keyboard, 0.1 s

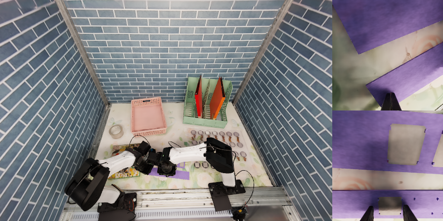R 12 873 263, 1 100 0, 100 -1 -10, 36. L -95 875 272, 33 94 -5, 83 -32 -45, 0. Camera 891, 1 75 66, 100 -1 0

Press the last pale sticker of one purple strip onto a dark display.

R> f2
